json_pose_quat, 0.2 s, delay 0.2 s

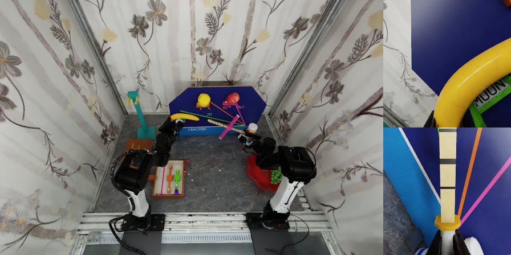R 470 -271 123, 92 37 -13, 31 -46 83, 13. L 484 185 239, 98 -12 16, 2 -74 -67, 25. Camera -119 86 912, 63 -2 -78, -1 -100 1
{"right": {"position": [0.470, -0.271, 0.123], "rotation": [0.198, 0.579, 0.480, 0.628], "gripper": 0.013}, "left": {"position": [0.484, 0.185, 0.239], "rotation": [0.231, -0.588, 0.272, -0.726], "gripper": 0.025}}

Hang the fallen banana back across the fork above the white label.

{"right": {"gripper": 0.000}, "left": {"position": [0.489, 0.186, 0.232], "rotation": [0.227, -0.580, 0.266, -0.736], "gripper": 0.000}}
